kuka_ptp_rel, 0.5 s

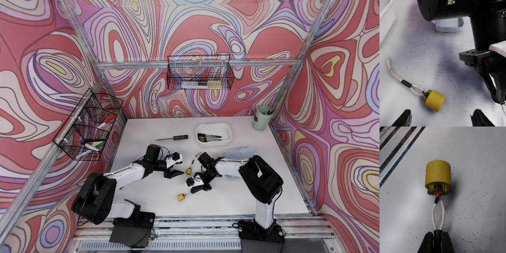R joints 45 109 57 -27 -46 -72, 158 22 32, -41 60 -69, 85 53 -4, 7. L joints -17 77 30 -1 48 39, 248 96 109, 22 -85 -49, -97 -25 1, 56. Camera -134 -10 897, 65 8 -75, 9 -100 -3

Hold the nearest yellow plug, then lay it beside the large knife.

R: PTP_REL {A1 -13.96, A2 -13.21, A3 -9.58, A4 4.93, A5 3.46, A6 12.08}
R: GRIP(0.0)
L: PTP_REL {A1 -2.14, A2 6.67, A3 4.26, A4 -2.61, A5 1.65, A6 5.44}
L: GRIP(55.7)
